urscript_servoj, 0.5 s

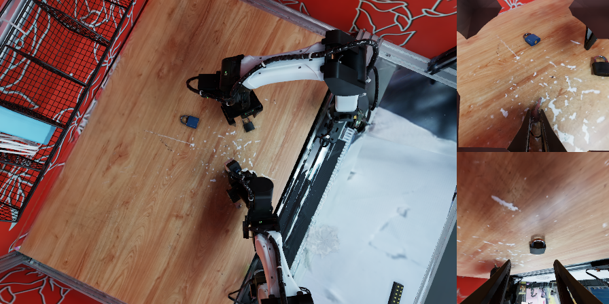R joints 22 113 82 -69 -18 59, 277 -140 51, -28 22 -93, -64 -77 1, 63. L joints -58 93 30 19 -25 -14, 245 33 31, 70 -33 -63, -51 -85 -12, 15. Camera 251 39 872, 3 -7 -100, -90 -43 0
servoj([0.3773, 1.9771, 1.4258, -1.2053, -0.3075, 1.0312]) # right
rq_move(74) # right
servoj([-1.0158, 1.6235, 0.5188, 0.3268, -0.4426, -0.2461]) # left
rq_move(211) # left

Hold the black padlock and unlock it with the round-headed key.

servoj([0.3855, 1.9778, 1.4324, -1.2181, -0.3270, 1.0453]) # right
rq_move(73) # right
servoj([-1.0560, 1.5762, 0.5449, 0.3852, -0.6214, -0.0766]) # left
rq_move(255) # left
